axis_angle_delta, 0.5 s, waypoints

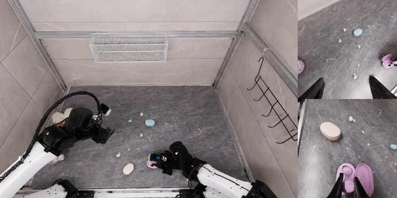R 151 -90 61, 24 75 -62, 97 -18 16, 19. L 243 135 255, 57 -40 -72, -58 -82 0, 75. Camera -122 -53 891, 64 -1 -77, -1 -100 0

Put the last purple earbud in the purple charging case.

right position: 0.4 -0.2 -1.4; rotation: -0.86 0.50 0.05 0.6; gripper: 1.6
left position: 0.0 0.0 0.0; rotation: -0.85 0.41 -0.34 0.6; gripper: 7.6
